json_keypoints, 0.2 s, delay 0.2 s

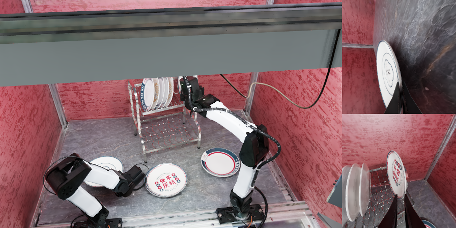R 414 -149 414, 96 -20 -22, -20 -98 2, 15. L 221 239 47, 76 33 -56, -42 -41 -81, 6. Camera -629 64 1076, 79 -8 -61, -11 -99 0
{"right": {"points": [299.4, -125.6, 440.6, 417.5, -131.8, 413.5, 410.6, -166.2, 414.1]}, "left": {"points": [130.1, 199.6, 114.0, 215.8, 234.2, 36.3, 226.5, 244.7, 57.0]}}

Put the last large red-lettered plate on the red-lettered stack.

{"right": {"points": [304.6, -134.1, 439.9, 423.3, -137.1, 412.9, 415.0, -178.5, 413.9]}, "left": {"points": [130.1, 199.9, 110.2, 216.9, 235.4, 34.7, 225.3, 243.5, 50.8]}}
